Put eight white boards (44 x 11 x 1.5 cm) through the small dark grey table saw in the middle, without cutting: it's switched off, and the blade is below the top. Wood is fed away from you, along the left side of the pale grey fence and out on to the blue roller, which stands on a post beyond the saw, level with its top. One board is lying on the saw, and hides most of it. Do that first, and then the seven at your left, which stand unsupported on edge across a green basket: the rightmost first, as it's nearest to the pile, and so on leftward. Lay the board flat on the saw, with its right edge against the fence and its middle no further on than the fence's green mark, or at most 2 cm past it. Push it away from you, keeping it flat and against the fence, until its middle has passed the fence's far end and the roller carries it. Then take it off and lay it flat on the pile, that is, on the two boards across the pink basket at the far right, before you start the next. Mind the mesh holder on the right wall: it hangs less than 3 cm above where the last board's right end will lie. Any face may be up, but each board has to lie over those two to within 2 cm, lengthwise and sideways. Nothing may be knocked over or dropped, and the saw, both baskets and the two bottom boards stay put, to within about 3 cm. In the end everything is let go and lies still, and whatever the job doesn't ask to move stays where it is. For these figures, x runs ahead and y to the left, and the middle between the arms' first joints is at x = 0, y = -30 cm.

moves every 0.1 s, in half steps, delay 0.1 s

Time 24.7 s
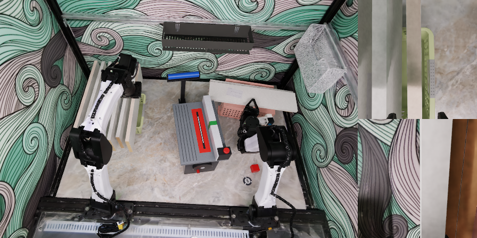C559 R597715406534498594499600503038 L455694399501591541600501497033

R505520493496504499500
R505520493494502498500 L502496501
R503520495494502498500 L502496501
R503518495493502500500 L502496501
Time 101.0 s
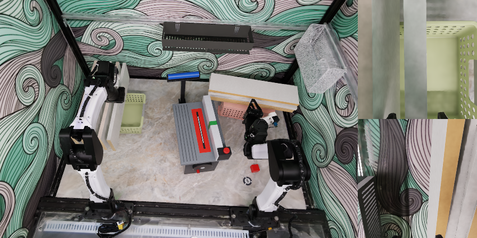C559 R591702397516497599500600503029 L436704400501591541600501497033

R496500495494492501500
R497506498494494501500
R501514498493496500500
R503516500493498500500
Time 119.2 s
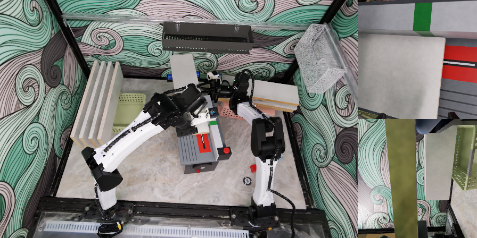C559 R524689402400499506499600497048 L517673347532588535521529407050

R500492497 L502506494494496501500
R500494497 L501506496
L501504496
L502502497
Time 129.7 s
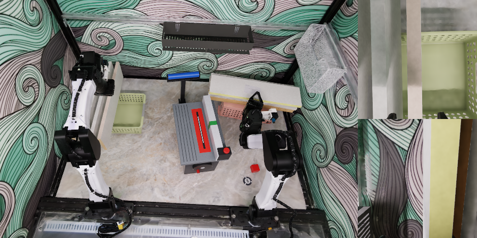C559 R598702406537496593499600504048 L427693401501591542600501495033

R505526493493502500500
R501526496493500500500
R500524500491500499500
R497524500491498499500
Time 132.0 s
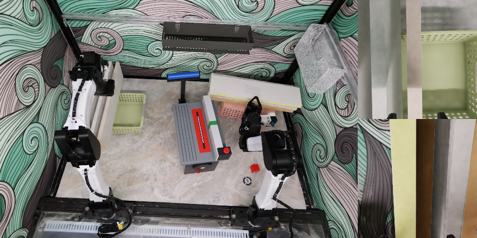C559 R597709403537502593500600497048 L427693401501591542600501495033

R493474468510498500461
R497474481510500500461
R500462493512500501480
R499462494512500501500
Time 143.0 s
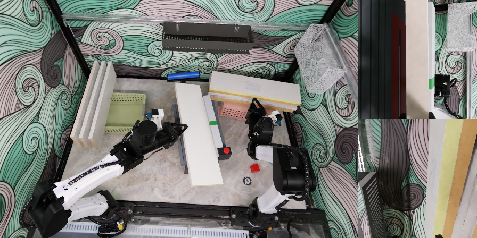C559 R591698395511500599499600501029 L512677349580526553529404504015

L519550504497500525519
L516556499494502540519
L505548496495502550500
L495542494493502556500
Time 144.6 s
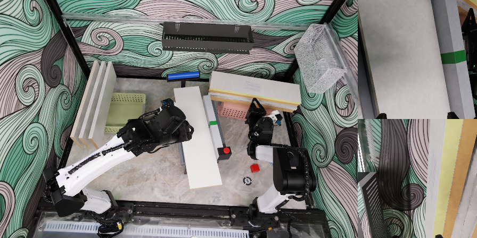C559 R591698395511500599499600501029 L513671340552572545583446490049

L475548431504542564500
L474552428507542563500
L476556430510542563500
L479560429510542563500
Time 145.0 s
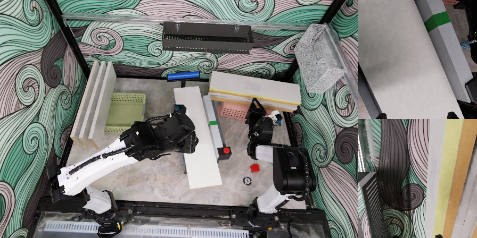C559 R591698395511500599499600501029 L516668329550577540586460468049

L479560432513542562500
L481560433514542564500
L480560435515542562500
L484556435518540559500
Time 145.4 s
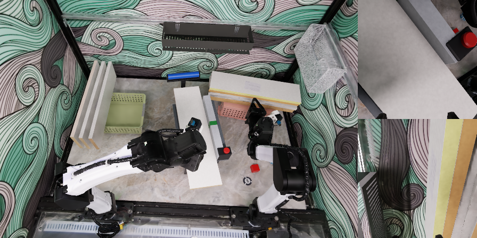C559 R591698395511500599499600501029 L520669316547581535581476447049

L485554441518538554500
L476550464516528547500
L475548473515524545500
L477548477514522544500
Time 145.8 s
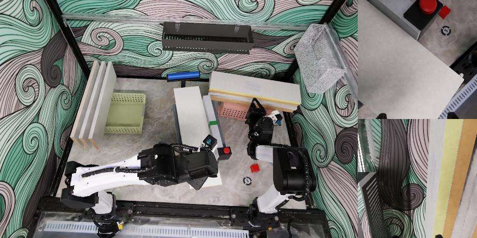C559 R591698395511500599499600501029 L524670304545584532571488431049

L481546475515524542500
L478548480513520541500
L472550488511516540500
L473546493513512538500
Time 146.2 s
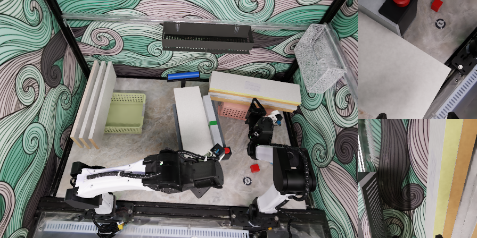C559 R591698395511500599499600501029 L526669299544584531564495423049

L474546492511512537500
L476548493512512535500
L473548496511512537500
L473548496512512535500
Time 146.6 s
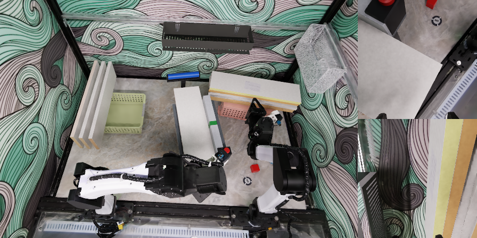C559 R591698395511500599499600501029 L528669296544585530559498420049

L475546494512512535500
L471548499510508534500
L469546505510506534500
L468546512509502533500
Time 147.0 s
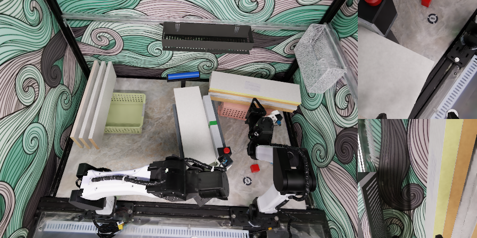C559 R591698395511500599499600501029 L529669294544585529556500417049

L468546512510502531500
L468548512510502531500
L468548512510502531500
L470546508507502529500
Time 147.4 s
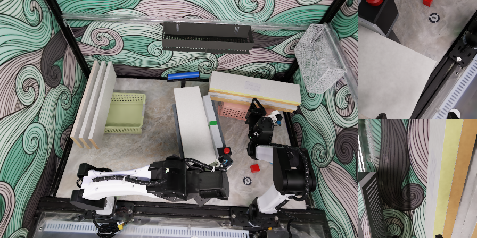C559 R591698395511500599499600501029 L528670294542585531555503417049

L474538506504502525500
L481524503503500517500
L486510502501500508500
L492502501
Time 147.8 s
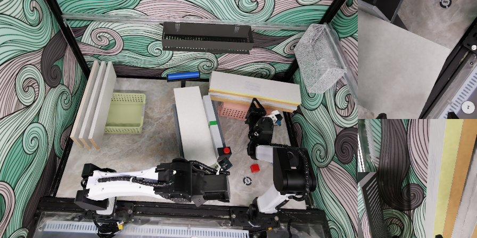C559 R591698395511500599499600501030 L525675295532589533554511416049

hold
hold
L501496498
L503496500
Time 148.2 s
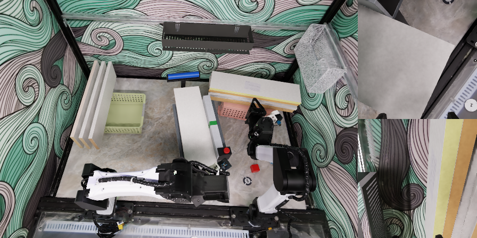C559 R591698395511500599499600501030 L524676295531589533554512416049

L503496500
L503496500
L503496500
L503496500
hold
L503496500
L507510497504514501500
L512522494511530505500
L511540491516544509500
L510542490519550511500
R484498501500484500522 L507538497518548510500
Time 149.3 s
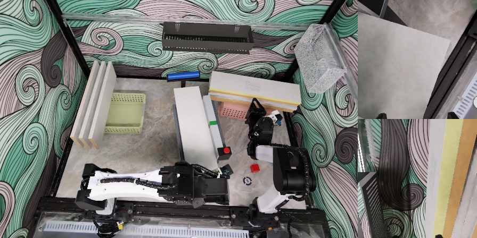C559 R591698395511500599499600501030 L525682295530590533542519411049

R468496500498466499522 L507532507515542506500
R457492499498452499512 L501520523510528502500
R447488495498442499500 L497508532506516499500
R439486496497438498500 L497500539502508501500
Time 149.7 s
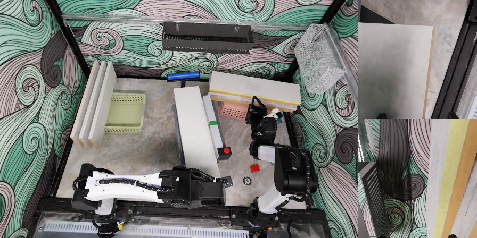C559 R589697395499499600499600501051 L524687295531589533523527407049

R433482497497434498500 L495498538
R428476498500434497500 L495494538497506500500
R429474497501436498500 L494490544
R426480497498436499500 L492488560
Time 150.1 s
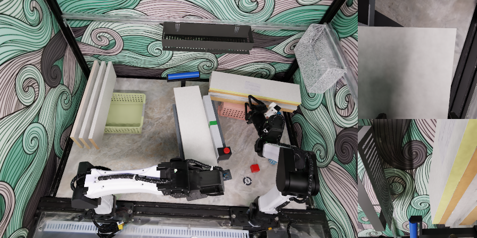C559 R582694395471499596499600500052 L524687301532589532521526406050

R427486500497438498500 L492484570
R426494502494438498500 L493484573
R426506505491440499500 L495486574502504497500
R425512506491440499500 L498488572503506495500
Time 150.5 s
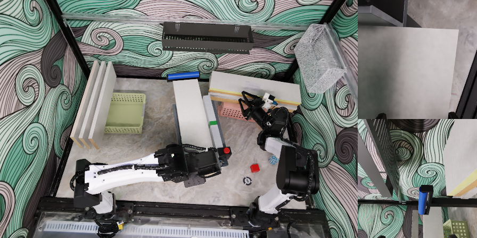C559 R573688395445497583499600503052 L522687311530590531522526406050

R423512505491440499500 L501488572503506495500
R421512506491440499500 L503488573503504495500
R414510504493438500500 L505488574503504495500
R411512501493438500500 L508490576505504493500
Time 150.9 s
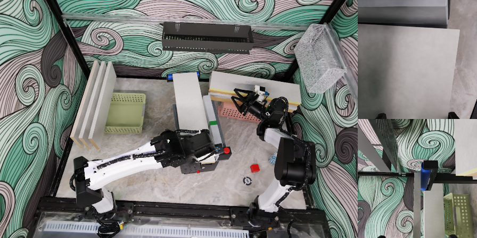C559 R563687398425498566499600502052 L520686322530590531521526406050

R414514501491440499500 L508490576505504493500
R414514501491444499508 L511490576505504493500
R414514504491448499508 L509490577503504495500
R413518503490454500505 L511490578505504493500
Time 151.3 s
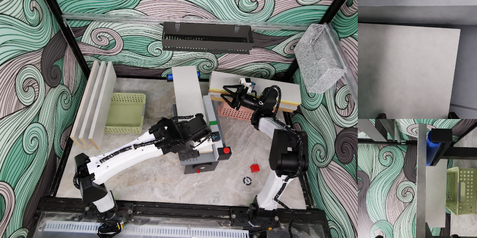C559 R551685399409498542499600503057 L518686332530590531521526406050

R414522501488460499500 L508492579505504493500
R414522501488460499500 L507492578505502493500
R415520507488458499500 L507492581503502495500
R423520512491462499500 L507492573503502495500
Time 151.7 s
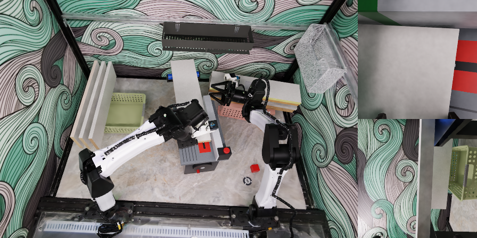C559 R537685400403498522499600503060 L518686343530590531521526406050

R429522511490466498500 L504494564503500495500
R442524506487478498488 L501488537
R452522506488488499488 L502480518
R469524503488494499494 L504466501
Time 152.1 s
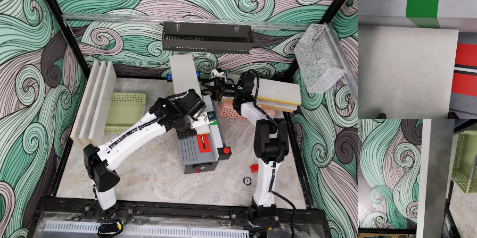C559 R527684401400498508499600504052 L517685350530590532522526406050

R481524506488496499500 L505458493
R489522509491498499500 L504462488
R491520509491498499500 L500476483
R491522509491498499500 L501490481495500504500
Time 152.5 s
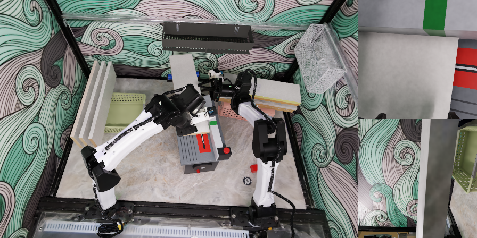C559 R525685401400498506499600503048 L517677351533588535523529407050

R491522509491498499500 L503496482493500503500
R491520506491498499500 L503496485494498501500
R493514503494498498500 L503494485
R496504499 L505490486
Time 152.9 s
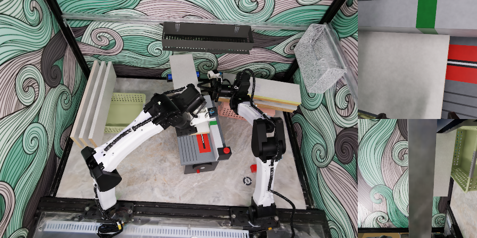C559 R524687402400499506499600499048 L517675348532588535521529407050

L505490486
L506496492
L505504493
L505506496
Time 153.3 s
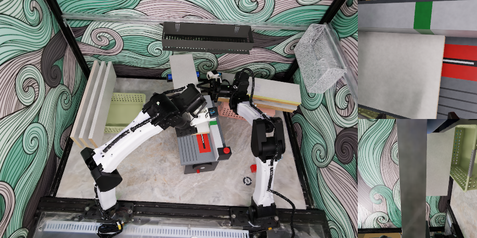C559 R524688402400500505500600498048 L516673347532588535522529407050

R500496500 L507506497
R500496500 L507506497
R500496500 L508504499
L507504497
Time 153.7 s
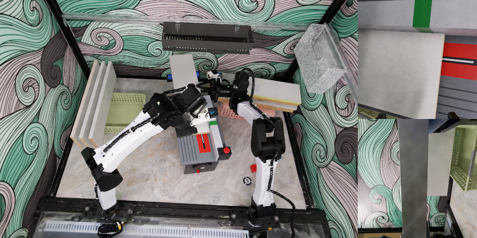C559 R524688402400500505500600499048 L516673347531589534522528407050

L507502497
L504500498
hold
hold
